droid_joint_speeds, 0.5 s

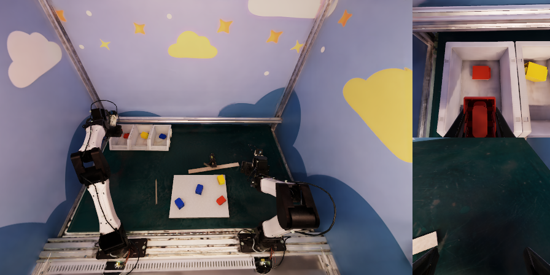R joints -1 84 29 18 8 8, 368 -337 60, 77 -16 -62, -22 -97 -2, 97. L joints 18 138 127 -42 11 16, 588 456 119, 61 -1 -79, -3 -100 -1, 31. Camera -156 -26 891, 67 -5 -74, -4 -100 3

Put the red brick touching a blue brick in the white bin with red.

[0.00, 0.00, 0.00, 0.00, 0.00, 0.00, 0.01, 0.00, 0.02, -0.04, 0.07, -0.01, 0.00, 0.73]
